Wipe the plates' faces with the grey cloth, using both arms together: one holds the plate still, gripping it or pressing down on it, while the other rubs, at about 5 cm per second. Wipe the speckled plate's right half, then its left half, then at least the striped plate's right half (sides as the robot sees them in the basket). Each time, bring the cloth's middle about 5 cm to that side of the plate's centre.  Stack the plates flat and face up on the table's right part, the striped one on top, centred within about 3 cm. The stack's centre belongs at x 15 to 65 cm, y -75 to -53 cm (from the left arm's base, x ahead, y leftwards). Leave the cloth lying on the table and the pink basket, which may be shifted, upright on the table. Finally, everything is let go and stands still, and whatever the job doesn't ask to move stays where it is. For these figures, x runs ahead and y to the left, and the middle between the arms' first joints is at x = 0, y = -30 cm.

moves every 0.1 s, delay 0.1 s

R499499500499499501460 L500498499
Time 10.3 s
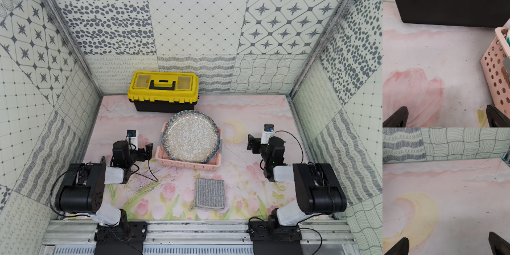C557 R579710378499539592600503500080 L440719371521551583598487483089

R498498501499498501460 L500496498499501501500
R494496503497495503461 L500490494499503502500
R490491505496491504482 L501484492498505503500
R484484508495487507490 L503475488498508505500
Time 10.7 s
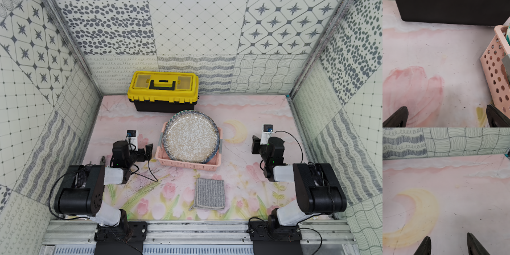C557 R578711378495544590600505503033 L440717370522552583598487482089

R481480509494483508500 L503473485496511507500
R476481508491479510500 L503470481494513509500
R473484506488477511500 L505471477492515510500
R470486503486475511500 L510477472489516511500
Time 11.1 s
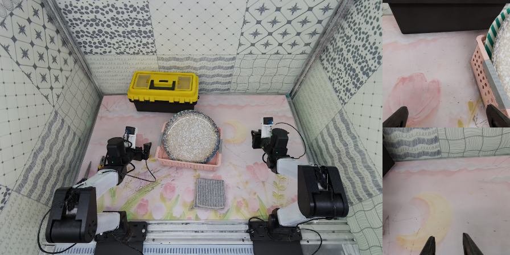C557 R573704384475548584597516520032 L441703366526554580596496472089

R468488501485474511500 L514483469488517511500
R467492499483473512500 L521490466487518512500
R467497497482473512500 L526494464487519512500
R466500495481473513500 L532496463487519512500
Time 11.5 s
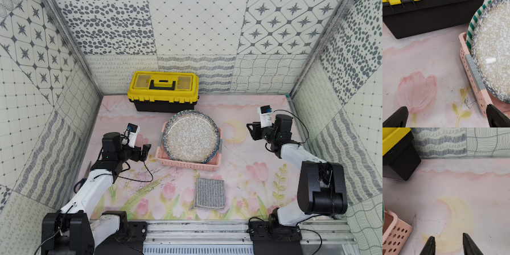C557 R565698388452554570588529538032 L447698358532564570590503456089

R464499494482473513500 L531497464488518513500
R462499494483473513500 L530497466489517514500
R461498493483473513500 L529497467490516515500
R460498492483473514500 L528496468491515515500
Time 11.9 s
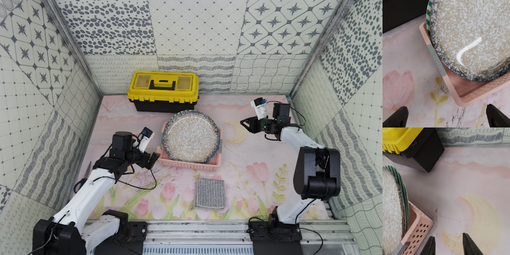C557 R558698391435556552576542549032 L458697350537573558580507441089

R456498490483472514500 L527496469492515515500
R455498489483472515500 L525496470492514515500
R456497488483473515500 L525498471492514515500
R459496487483475514500 L525500472491514515500
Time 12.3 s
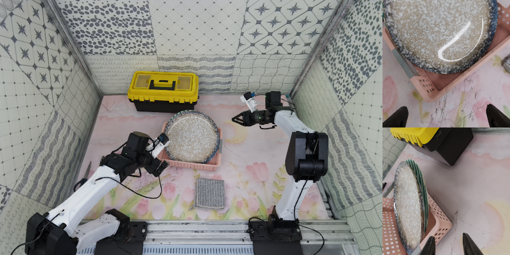C557 R546697394420554526557556560032 L470695340537581546566512426089

R462495485483476514500 L525502473491514515500
R468494483485479513500 L525505475492513515500
R473494482485482512500 L525508476492513515500
R480494481487487510500 L525511478493512514500
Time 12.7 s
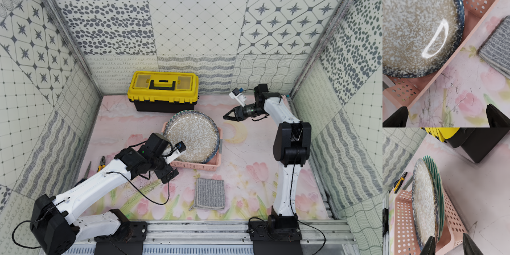C557 R537697396413549505540565564032 L481696332533589533549513414089

R485493482488491509500 L526513481493512514500
R490494482490494507500 L527515482493512513500
R493494486493496506500 L529515484493512513500
R494495489494497505500 L529515484494513512500
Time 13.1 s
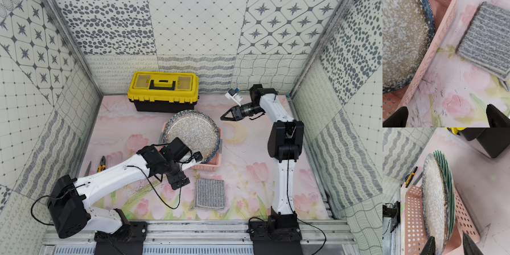C557 R535697393411546496534570563032 L493703326524595520532512406089

R494496491495498505500 L529515483494513512500
R494496493495498505500 L529515483494514513500
R494497494496499504500 L529516483493515513500
R496498496497499503500 L528516482493515513500
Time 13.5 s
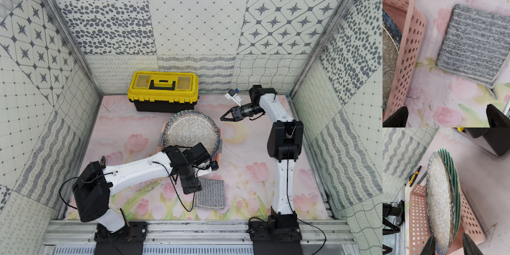C557 R534696392410543494531573561032 L504708322517598513519509402089

R498499497 L524515482493515513500
L514511484495512511500
L510509486495510510500
L506507487495509510500
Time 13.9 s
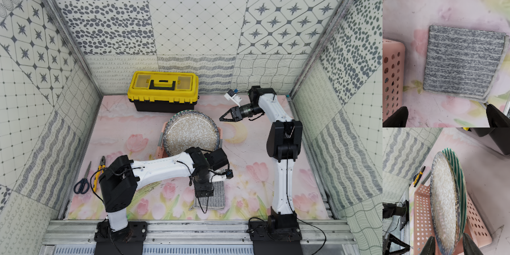C557 R533695391409541493529574560032 L513712319511599508506507400089

L508507489495508509500
R501502501 L505507489495507508500
L501506488495506508500
L500504489495506507500
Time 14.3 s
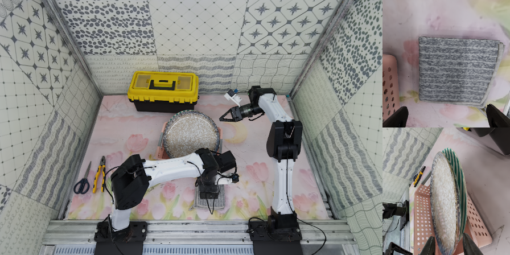C557 R533696391409541493529574560032 L517715318506600505500505400089

L501504489495506506500
L501504489495506506500
L500504489496505506500
L499503490496505506500
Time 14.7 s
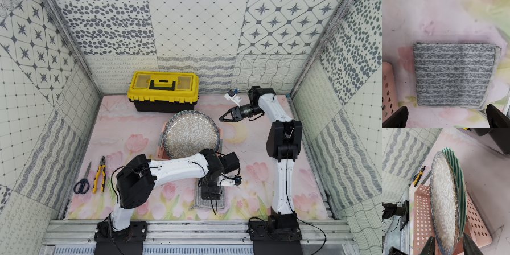C557 R533696391409541492529575560032 L519716317504600504496504400089

L499503490496504506500
L497502491496503506500
L496502492496503505500
L494502492496502505500
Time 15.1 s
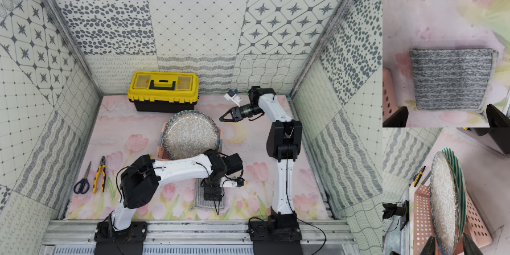C557 R533696391409541492529575560032 L520716316503600503494503400089

L494501492496502505500
L494501492496502504500
L494501493496502504500
L495501493497502504500
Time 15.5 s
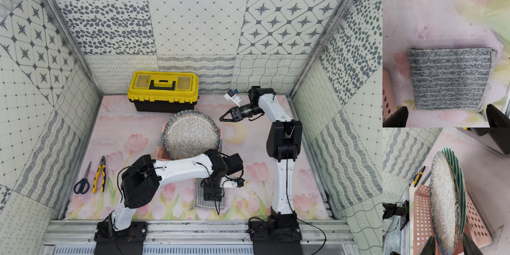C557 R533696391409541492529575560032 L520716315501600502494502400089

L496501495498501503500
L498501497
L498500499
hold
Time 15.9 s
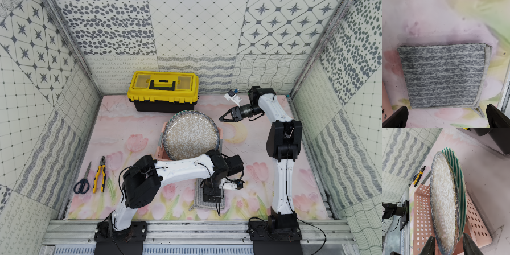C557 R533696391409541492529575560032 L519717314499600500493500400089

hold
hold
R495506499500499495500 L500507500
R490512498500498491500 L499514498
R485516497500497488493 L498525497
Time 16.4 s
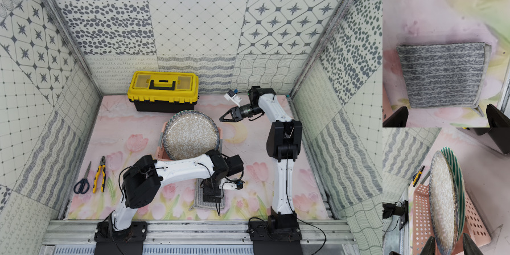C557 R532698391411545492532573561031 L519718314499600500492500400089

R480516496499497487493 L497534495
R485512498499498491500 L499527497
R489511499499500491500 L502525498
R491511500499500492500 L503523500
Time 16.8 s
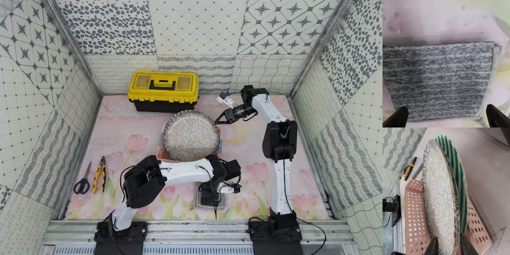C557 R527700390416553489535570562026 L517725313497600499492499400089

R494510500499501493500 L502519500
R492508499499500494493 L500520500
R493507499499500495493 L500518500
R494506499499500496500 L500520499
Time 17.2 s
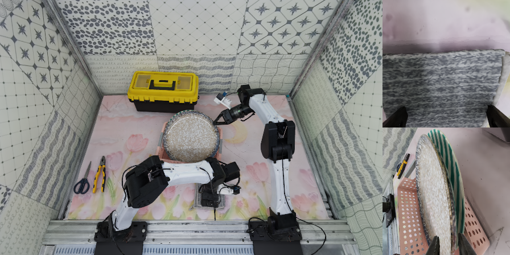C557 R526703390419558489540567562020 L518728313498600500492499400089

R494505499499500496500 L498521499
R494505500499501496500 L497523499
R493506500499501496500 L497525498
R494505500499500496500 L496526498
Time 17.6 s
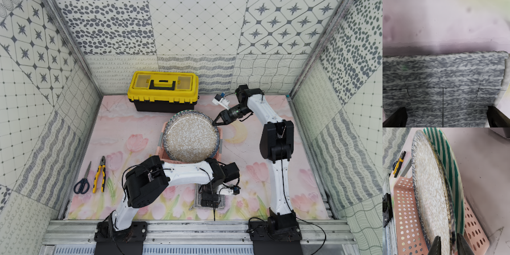C557 R525704390421560489542566562020 L518729313499600500492500400089

R495505499500500497494 L496524498
R496504500500500497494 L496524498
R497504499 L496523498
R497503498 L496523498
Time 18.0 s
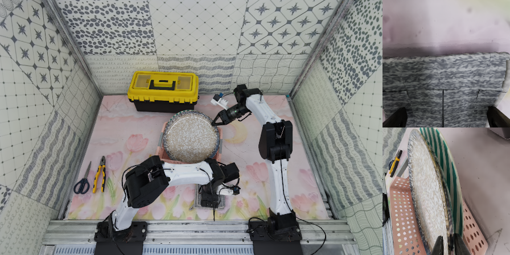C557 R524705390423562489543565563014 L518730313499600500492500400089

R497502498 L496523498500500501460
R497502498 L496523498500500501460
R497501498 L494525497499500502460
R497501498 L492524497499500504460
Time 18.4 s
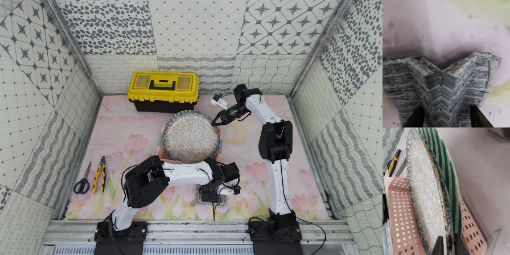C557 R524705390423563490544564563014 L519730313502600500492501400042

R498501498 L491524497499500504460
L490524497499500505477
L490524496499500505488
L490524496499500505490
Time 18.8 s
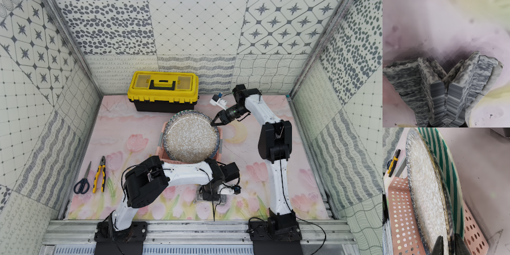C557 R523705390423563489544564562014 L520730313503600501492501400011

L490523496499500505490
L490523496499500505490
L490523496498500505490
L490524496498500505490
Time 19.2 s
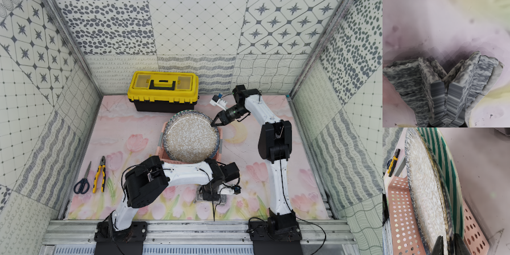C557 R523706390423563489544565562014 L520730313503600501492501400011

L490523496499500505490
L490523496499500504490
L490523496499500505490
L490523496498500505490
R501498500500501502486 L489523496498500505490
R502498501500501503486 L490523496498500505490
R501497499499501503493 L490523496499500505490
R501496499498501503493 L490523496499500504490
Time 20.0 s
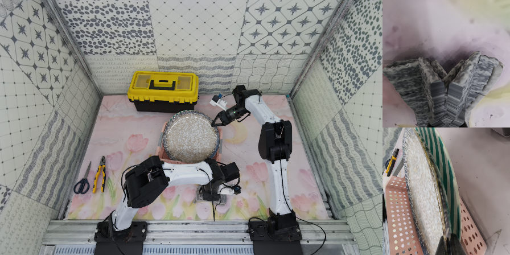C557 R524706390423563490544564563007 L520730313503600501492501400011

R501496499498501503493 L491523496499500504490
R501496499498501503493 L490523496498500505490
R501496499498501503493 L489523496498500505490
R500496498498501503493 L489523496498500505490
R499496498498500503493 L490523496498500505490
R499496498498500503493 L490523496499500505490
R499496498 L490523496499500505490
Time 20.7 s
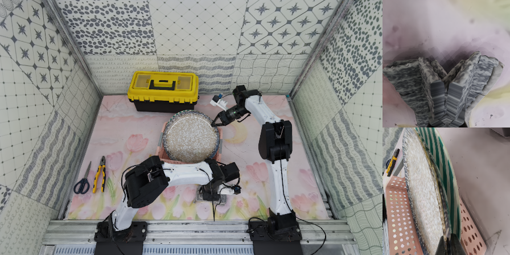C557 R524707390423563490544564563007 L520730313503600501492501400011

R498496497 L490523496499500504490
R498496497 L490523496499500504490
R498496497 L490523496498500505490
R498496497 L489523496498500505490
R498496498 L489523496498500505490
R498496498 L490523496498500505490
R498496498 L490523496498500505490
R498496498 L490523496499500505490
R498497498 L491523496499500504490
R498497498 L491523496499500504490
R498497498 L490523496498500505490
R498497498 L489523496498500505490
R498497498 L489523496498500505490
R498497499 L490523496498500505490
R498497499 L490523496498500505490
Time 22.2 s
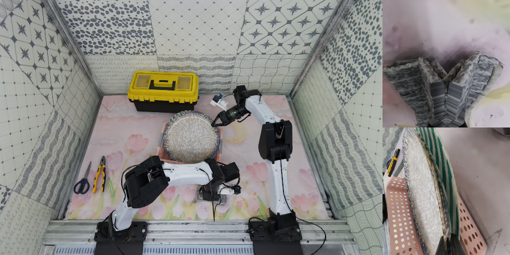C557 R524707390423563489544564563007 L520730313503600501492501400011

R498497499 L490523496499500505490
R499497499 L491509496499500504490
R499497500 L491494496499500504490
R499497500 L491480497499497504490
R498497499 L491466497500495503490
R499497499 L495455499501491499490
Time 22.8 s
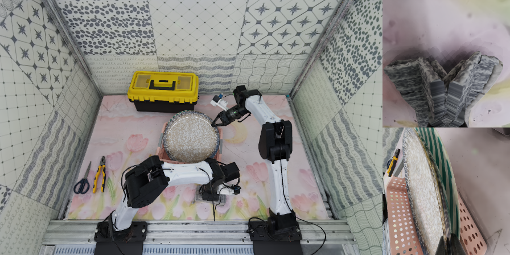C557 R524707390423563489544565563007 L518727313499600500493500400011

R498497499 L498447501502487495490
R499497500 L499441505503483491490
R498497500 L499440508503481489490
R499497500 L498444512503478488490
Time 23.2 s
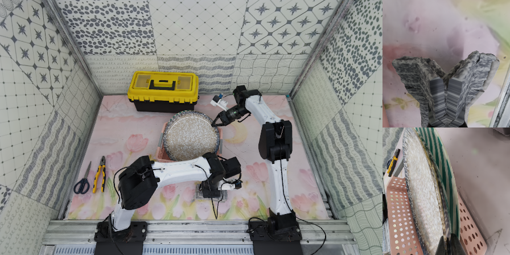C557 R524707390423563489544565563007 L518714313504600502504502400011

R498497499 L498447516503476488490
R499497500 L497450522503474487490
R498497500 L497451528504472487490
R499497500 L496454533505471486490
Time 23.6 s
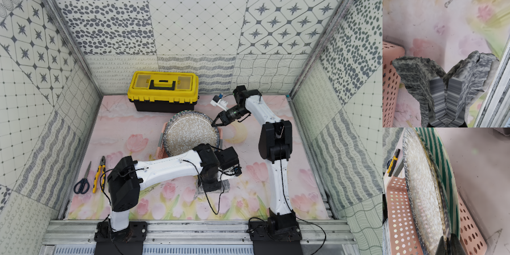C557 R524707390423563489544565562007 L518701318513599506525502403011

R498497500 L496456536506471486490
R498498501 L494460540507471487490
R498498501 L493462544508471487490
R499498501 L492467548509470488490
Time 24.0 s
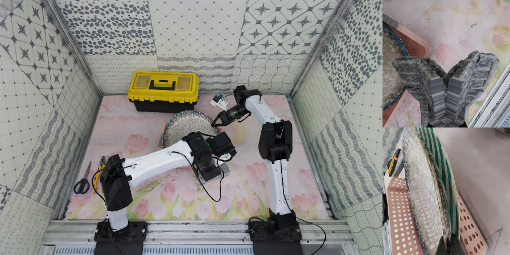C557 R524706390423563489544565562007 L517692327520597512549501413011

R499498501 L490470550510470489490
R498498501 L490473552511469489490
R498498500 L491476554512469489490
R498498501 L490483555512469490490
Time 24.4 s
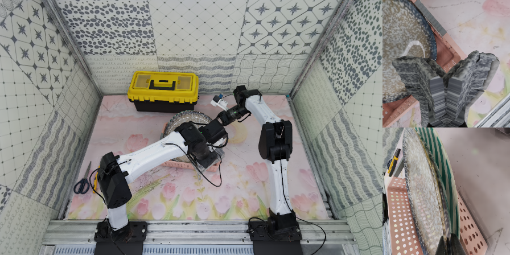C557 R524706390423563489544565562007 L513688340521595523571501429011

R499498501 L490488556511469490490
R499498501 L489497555510469492490
R498498501 L490505554509469493490
R498498500 L489514551508470495490
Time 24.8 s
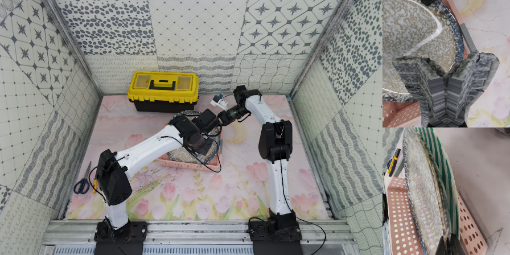C557 R524706390423563489544565562007 L509689353517593533587501451011

R498498500 L489518548508471495490
R499498501 L488522544508473496490
R499498501 L488527540507475498490
R498498501 L488532534506479499490
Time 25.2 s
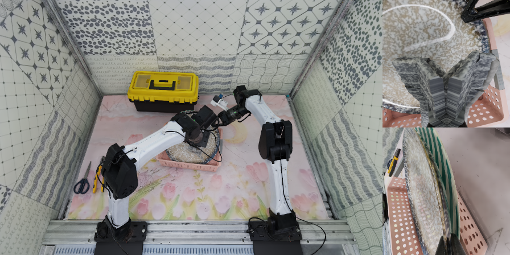C557 R524706390423563489544565562007 L506698365510592539597500475011

R498498500 L489534530505482500490
R498498500 L491524523505486500490
R499498501 L494520522506490499490
R499498501 L496517520507493499490
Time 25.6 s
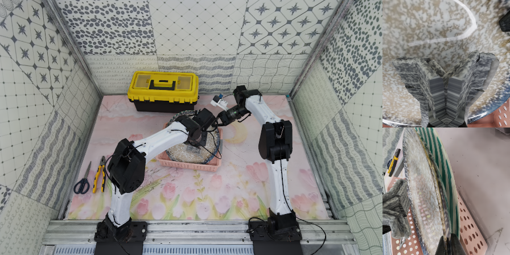C557 R524706390423563489544565562007 L505707369506592539599501484011

R499498500 L495517518506494499490
R498498500 L495517518505494500490
R498498500 L495515517505495500490
R498498500 L496513515505495500490
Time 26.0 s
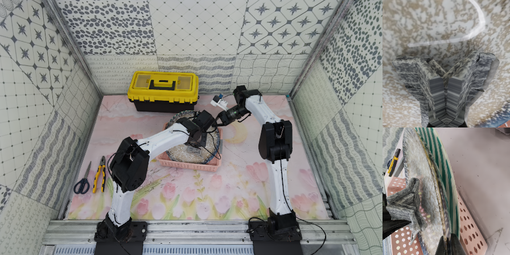C557 R524706390423563489544565562007 L505711371506592540599500486011

R499498500 L495512513505496500490
R499498500 L494512513505496500490
R498498500 L494510512504496501490
R498498500 L493511512504496501490
